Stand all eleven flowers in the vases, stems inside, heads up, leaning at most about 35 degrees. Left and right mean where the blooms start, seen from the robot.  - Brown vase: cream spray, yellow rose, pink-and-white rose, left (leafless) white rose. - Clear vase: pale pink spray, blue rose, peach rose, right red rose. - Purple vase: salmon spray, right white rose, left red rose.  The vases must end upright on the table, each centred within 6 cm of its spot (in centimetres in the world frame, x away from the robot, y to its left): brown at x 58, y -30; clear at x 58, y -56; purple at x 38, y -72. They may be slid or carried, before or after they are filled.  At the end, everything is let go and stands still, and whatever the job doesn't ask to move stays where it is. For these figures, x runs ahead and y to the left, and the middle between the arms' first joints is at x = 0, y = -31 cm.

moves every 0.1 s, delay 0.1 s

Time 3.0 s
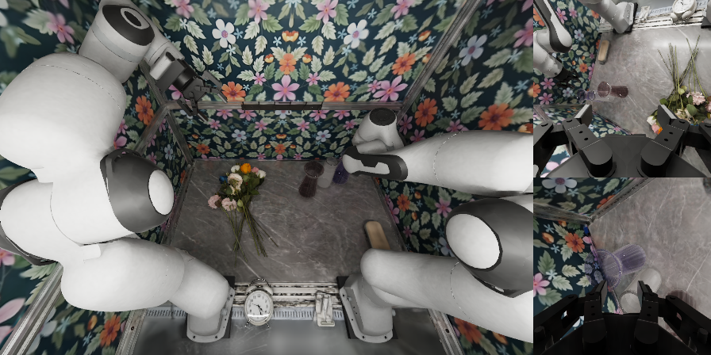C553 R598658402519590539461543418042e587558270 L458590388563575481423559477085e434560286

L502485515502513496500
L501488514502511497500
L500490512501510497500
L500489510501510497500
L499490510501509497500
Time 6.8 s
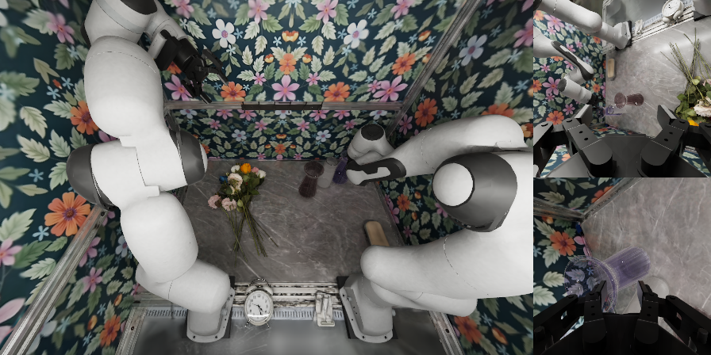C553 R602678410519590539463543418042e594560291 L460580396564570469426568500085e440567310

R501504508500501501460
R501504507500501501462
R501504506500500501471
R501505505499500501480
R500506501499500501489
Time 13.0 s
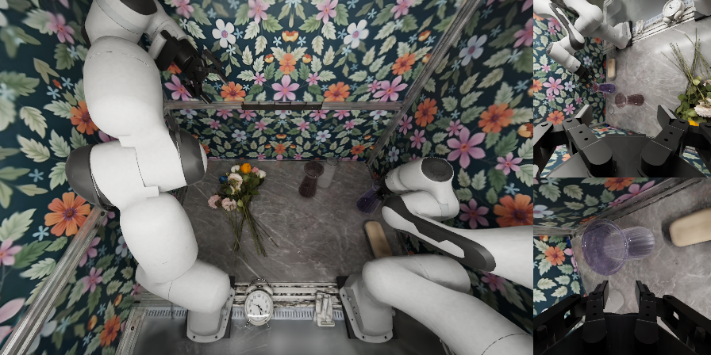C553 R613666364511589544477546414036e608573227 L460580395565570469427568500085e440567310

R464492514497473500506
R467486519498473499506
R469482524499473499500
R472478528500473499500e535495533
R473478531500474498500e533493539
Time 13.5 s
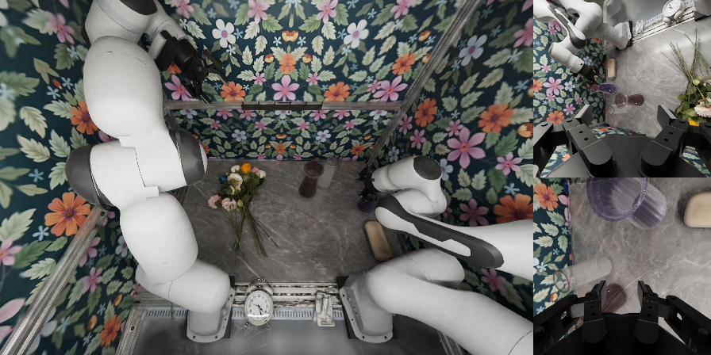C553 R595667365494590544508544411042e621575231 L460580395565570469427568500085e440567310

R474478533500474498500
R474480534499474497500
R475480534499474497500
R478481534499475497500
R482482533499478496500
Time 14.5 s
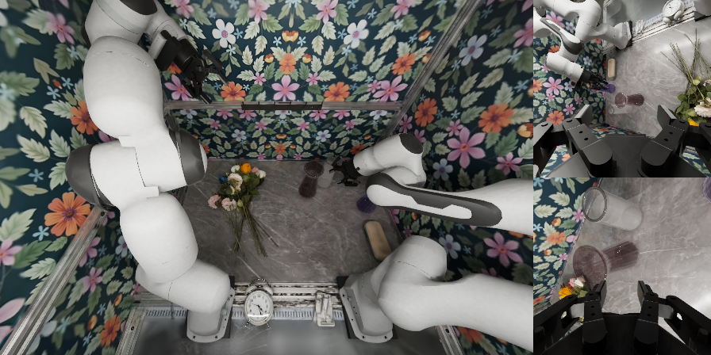C553 R570662375471589535554545429042e638573253 L460580395565570469427568500085e440567310

R502486523500493497500
R502486523500494497500
R502486523500494498500
R502486523500494498500
R504487522500495497500
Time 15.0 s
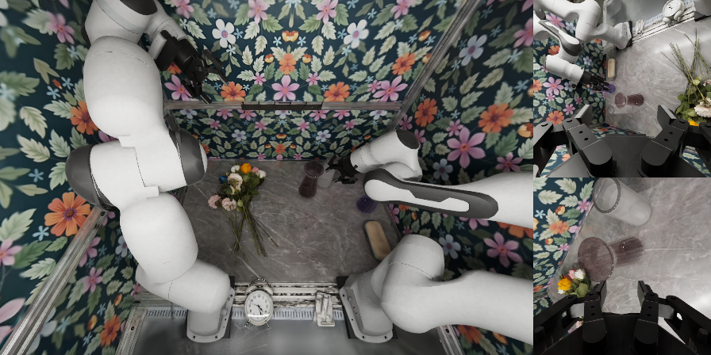C553 R567661377468589532560545434042e639573257 L460580395564570469427568500085e440567309

R506487521500497497500
R509488520500498497500
R510488519
R511488519
R511488519
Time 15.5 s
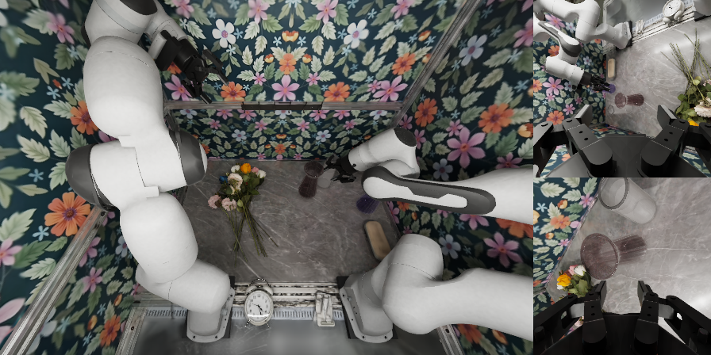C553 R565661377467589531563545436042e639573260 L460580395564570469427568500085e440567309

R510488518
R507490515
R504494510
R502497504
hold
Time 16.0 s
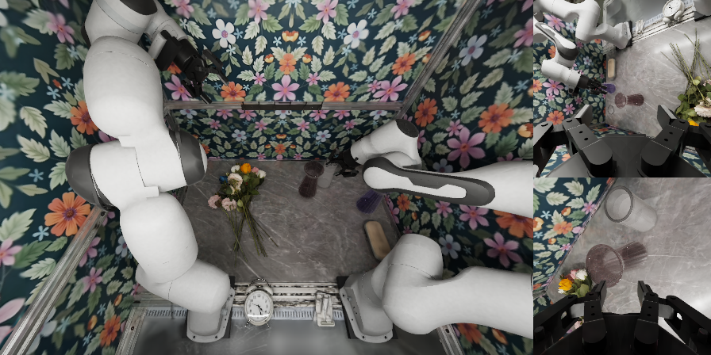C553 R568658382469590531564544436042e638571261 L460580395564570469427568500085e440567309

R500500498
R499500498
R499500498
R499500498
R499500498
R499500498
R499500498
R499500498
R499500498
R499500498
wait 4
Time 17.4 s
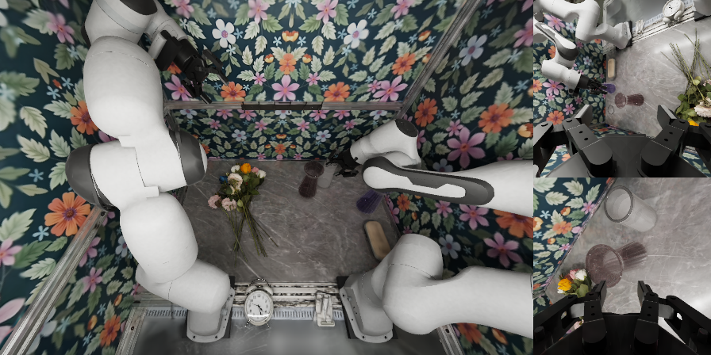C553 R568658382469590531564543436042e637571262 L460580395564570469427568500085e440567309

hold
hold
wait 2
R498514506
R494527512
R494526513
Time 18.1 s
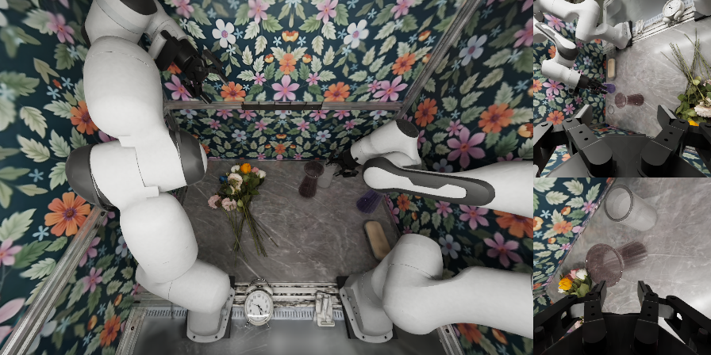C553 R568659382468590531563544436042e637571263 L460580395564570469427568500085e440567309

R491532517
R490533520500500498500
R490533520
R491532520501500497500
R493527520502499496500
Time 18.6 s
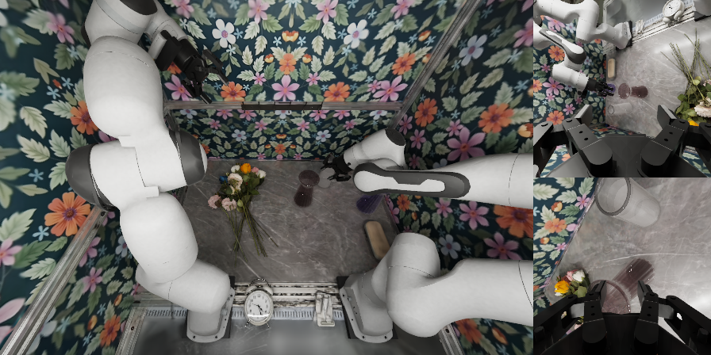C553 R564669385466589529561544434042e634568272 L460580395564570469427568500085e440567309

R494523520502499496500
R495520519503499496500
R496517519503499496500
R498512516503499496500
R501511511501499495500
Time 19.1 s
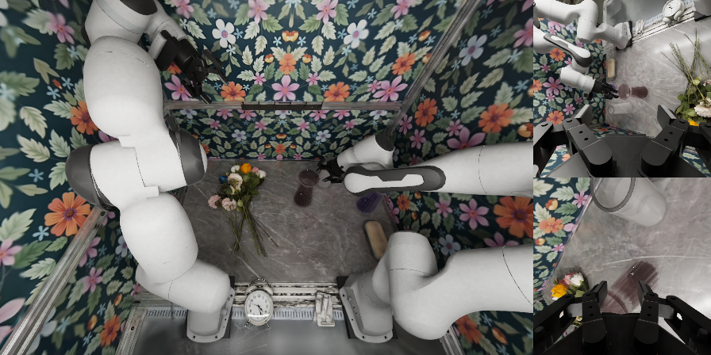C553 R561677388466589530561545435042e628566281 L460580395564570469427568500085e440567309

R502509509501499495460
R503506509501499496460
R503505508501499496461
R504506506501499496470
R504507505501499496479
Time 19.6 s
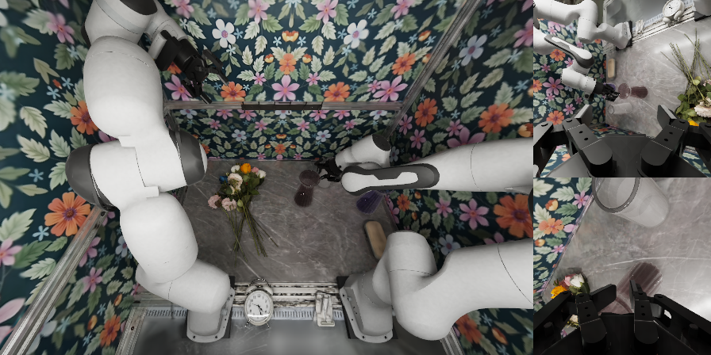C553 R561678390466589530561545435016e626565284 L460580395564570469427568500085e440567309

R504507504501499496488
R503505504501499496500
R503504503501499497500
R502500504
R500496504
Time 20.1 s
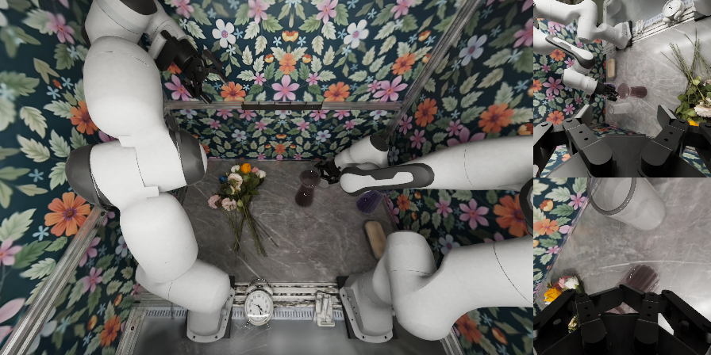C553 R562680390470591530563542435000e623564285 L460580395564570469427568500085e440567309

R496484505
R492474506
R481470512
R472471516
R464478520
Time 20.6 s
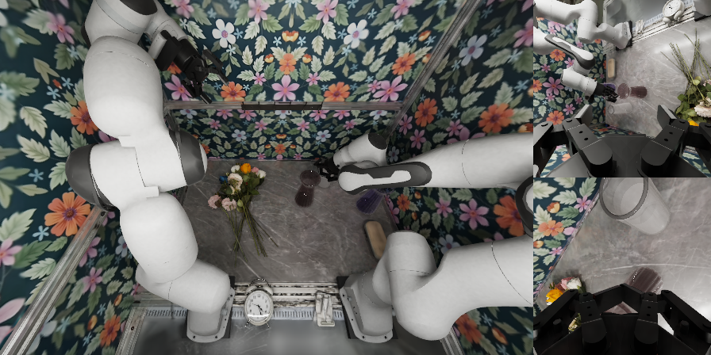C553 R560677393470590532565544437000e621563286 L460580395564570469427568500085e440567309

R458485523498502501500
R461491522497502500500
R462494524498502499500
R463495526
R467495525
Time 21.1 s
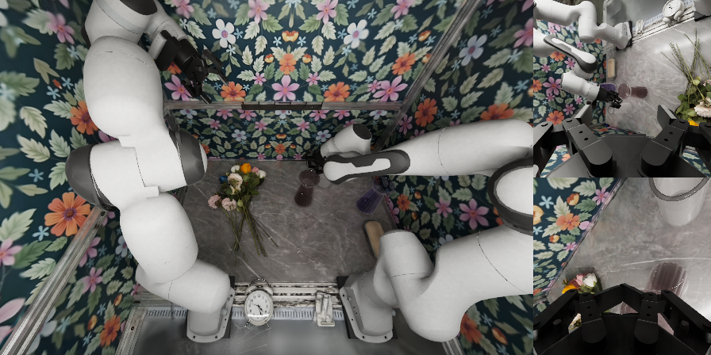C553 R546673400469590532564545437000e612563293 L460580395564570469427568500085e440567309

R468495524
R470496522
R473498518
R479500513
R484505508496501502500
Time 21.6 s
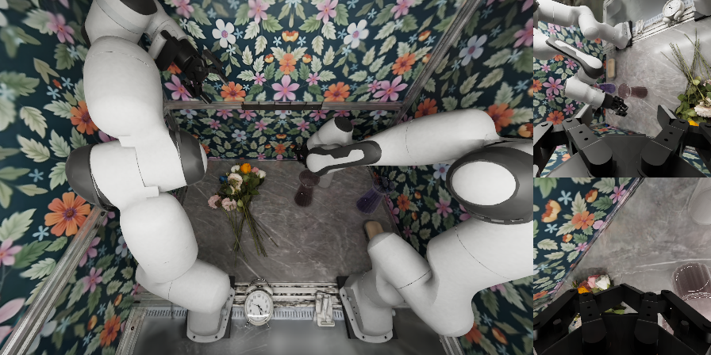C553 R535672409470589534564545438000e601563300 L460580395564570469427568500085e440567309

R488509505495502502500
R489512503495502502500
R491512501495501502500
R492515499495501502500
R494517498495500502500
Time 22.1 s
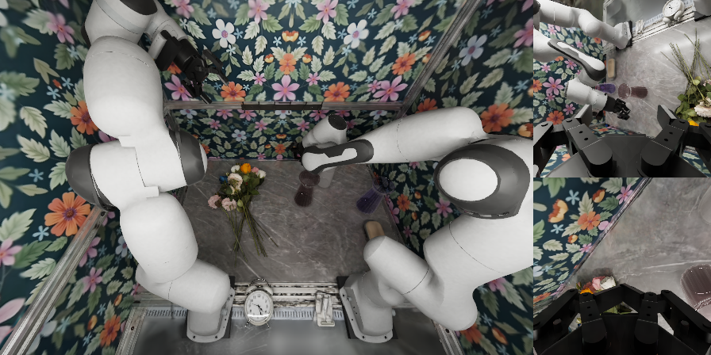C553 R531672412471589535564545438000e598564303 L460580395564570469427568500085e440567309

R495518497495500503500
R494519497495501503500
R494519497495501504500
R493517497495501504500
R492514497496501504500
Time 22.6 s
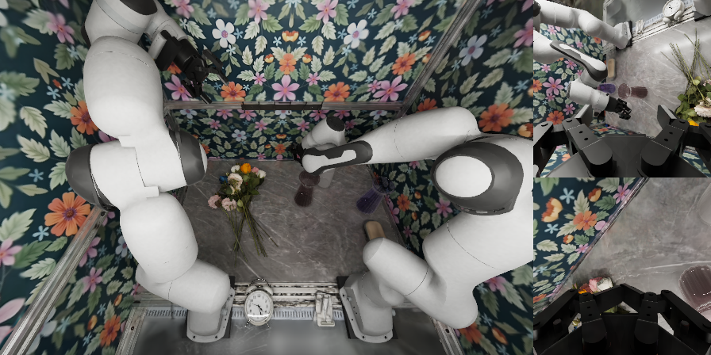C553 R532675412472590534565543437000e598564304 L460580395564570469427568500085e440567309

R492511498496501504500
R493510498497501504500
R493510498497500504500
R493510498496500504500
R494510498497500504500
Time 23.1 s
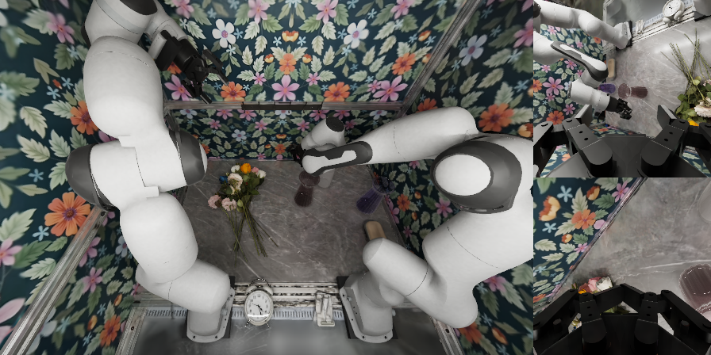C553 R531676412472590533564543437000e599565306 L460580395564570469427568500085e440567309

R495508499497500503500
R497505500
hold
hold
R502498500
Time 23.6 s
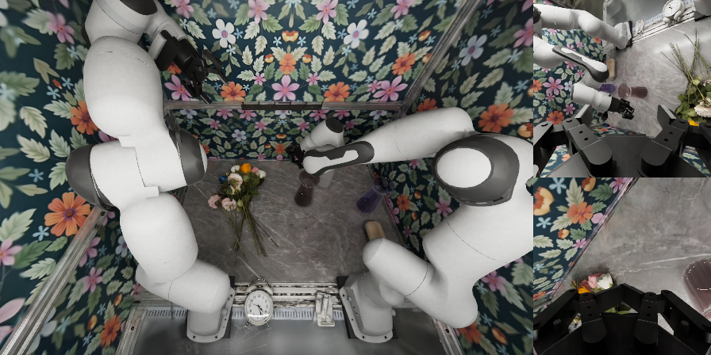C553 R529678412468590530563544436000e602567309 L460580395564570469427568500085e440567309

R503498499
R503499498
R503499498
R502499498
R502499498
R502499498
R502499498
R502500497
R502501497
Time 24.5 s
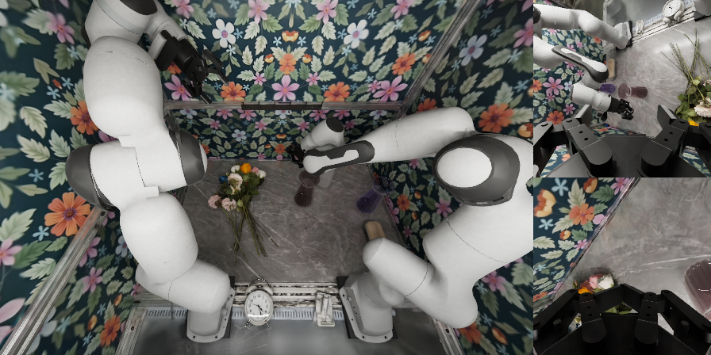C553 R529678412468590531563544436000e602567309 L460580395564570469427568500085e440567309

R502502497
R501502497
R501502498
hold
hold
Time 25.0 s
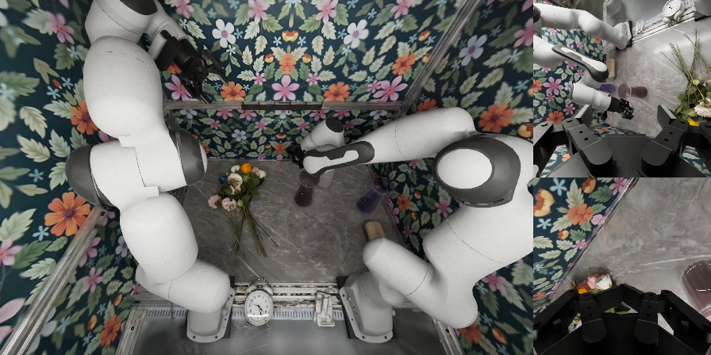C553 R530678412469590531563543436000e602566308 L460580395564570469427568500085e440567309

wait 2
R500481498500504500500
R501464495500507501500
R503457491501509501540
R509466485501510498540
R512479481500510496539
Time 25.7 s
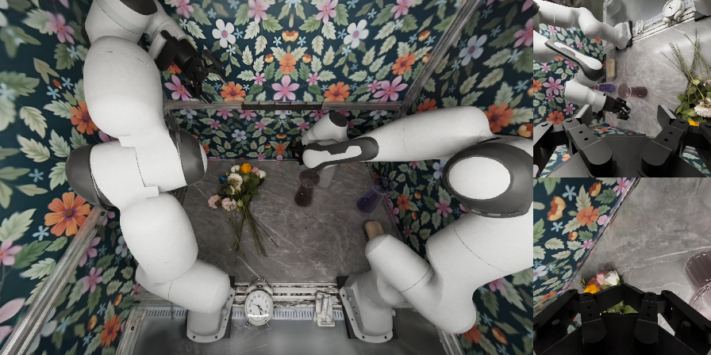C553 R529668410468589532558545432007e601564302 L460580395564570469427568500085e440567309

R515487479500510496530
R518487473499514498522e525495472
R520482468500517500513
R518477467500517503505
R516475461501517506500
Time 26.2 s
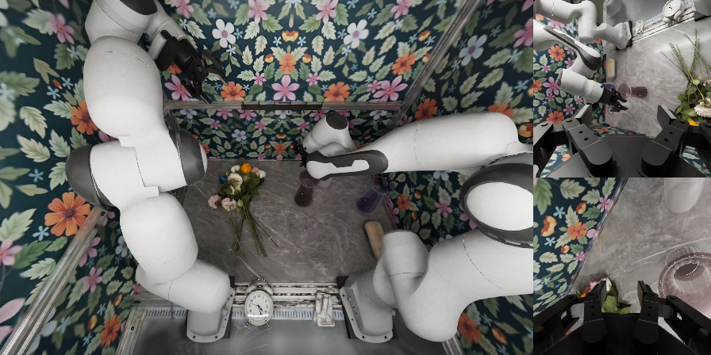C553 R535665401482592536550540423042e600560289 L460580395564570469427568500085e440567309

R516477456501517507500
R516480454501516506500
R517486452501515506500
R518489451501515505500
R519492450502516505500
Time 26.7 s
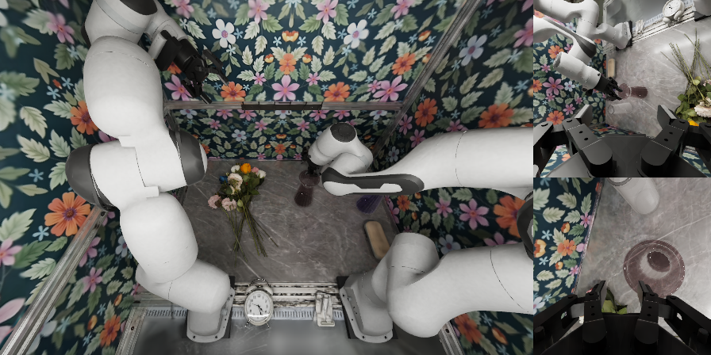C553 R541663387489591539532541414042e612560277 L460580395564570469427568500085e440567309

R520497451502516504500
R520502453502516504500
R514500465502511504500
R509507479502507504500
R505513491503505504500
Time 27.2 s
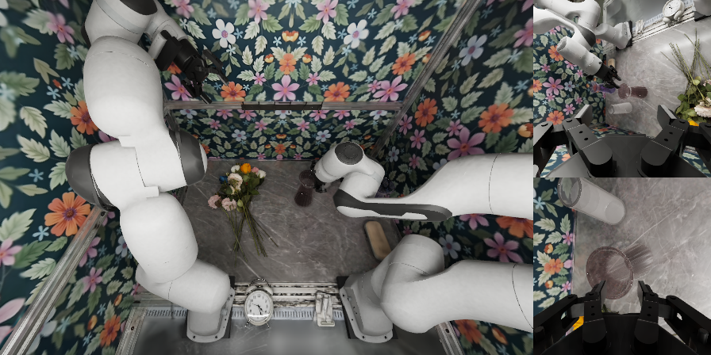C553 R548667372496592540516540410042e618562266 L460580395564570469427568500085e440567309

R502510498503503504500
R496512504503501504500
R493511509503500505500
R491508511503500504500
R491508512503500504500
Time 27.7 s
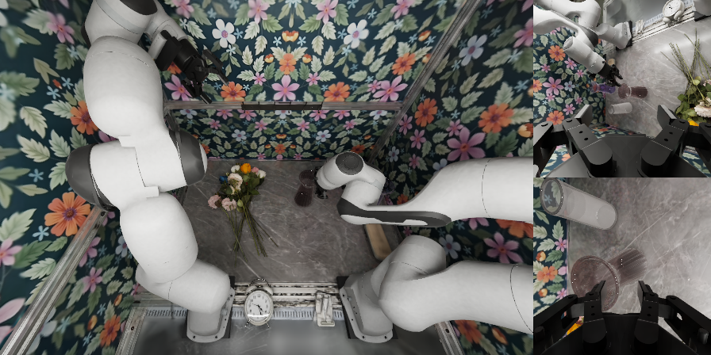C553 R551673370497591541513541409042e616561266 L460580395564570469427568500085e440567309

R491507512502500504500
R490504513503499504500
R490501513503499504500
R491499514503499504500
R491499515503500504500
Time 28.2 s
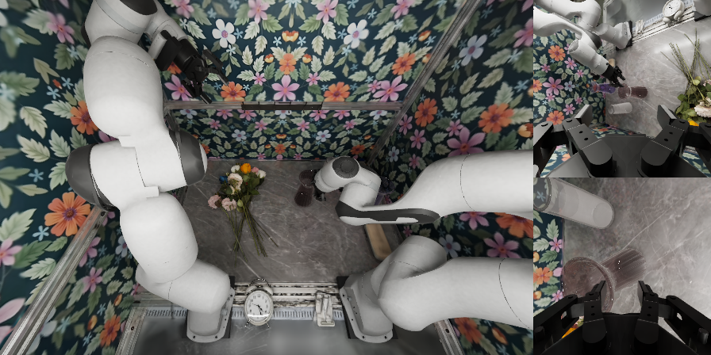C553 R551679370498592540513540409042e611560270 L460580395564570469427568500085e440567309

R491499515503500504500
R491499515503500505500
R491496514503500505500
R491494513503499504500
R492492512504499504500
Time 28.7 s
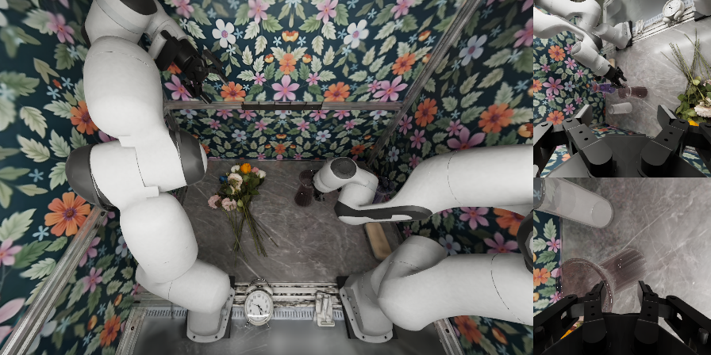C553 R551681372498592540513540409042e608559273 L460580395564570469427568500085e440567309

R492490511504499504500
R492490510504500504500
R492490510503500505500
R493492508502500504500
R496495506
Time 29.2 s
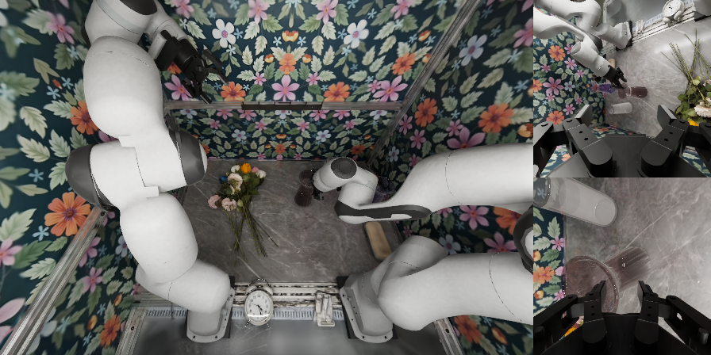C553 R549680373496591542512542410042e607559273 L460580395564570469427568500085e440567309

R497498502
R498500500
R498501499
R498501499
hold
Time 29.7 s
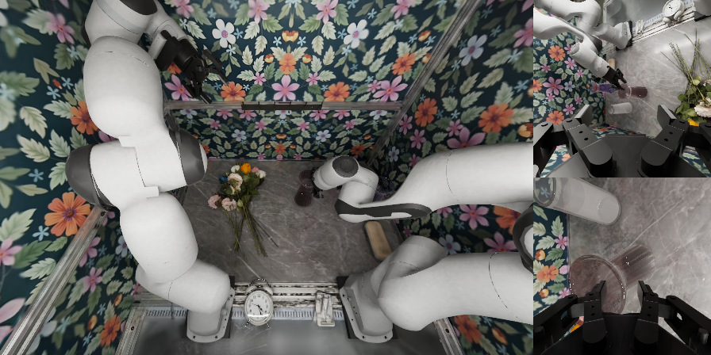C553 R549679375494590542511543410042e607559274 L460580395564570469427568500085e440567309

hold
hold
hold
hold
R500500499500500500460
R500500500500500500460
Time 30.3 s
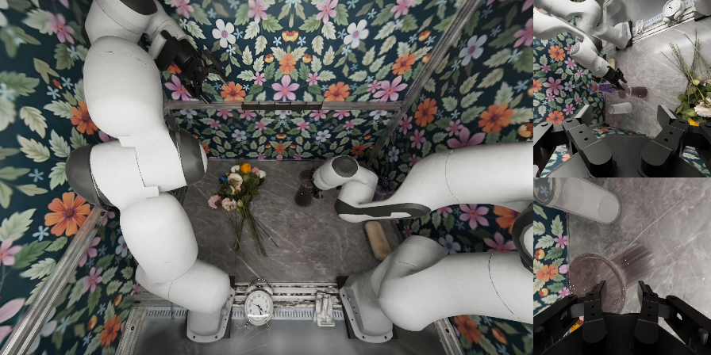C553 R548679375494590542511543410041e607559274 L460580395564570469427568500085e440567309

R500501500500500500461
R500501500500500500470
R500501500500500500479
R500501500500500500488
R500500500500500500494
